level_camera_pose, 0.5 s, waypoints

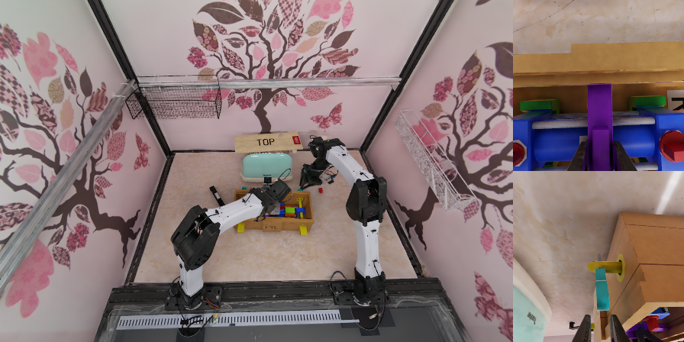R 202 771 546, -39 92 -9, 9 -6 -99, 17. L 38 791 454, 4 87 49, 100 -2 -6, 19. Camera 888, -1 77 64, 100 1 0
R550693386461592491509494401017 L510698364504587549600498494019

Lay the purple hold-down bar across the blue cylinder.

R550693386461592491509494401016 L509698363503587549600500495000
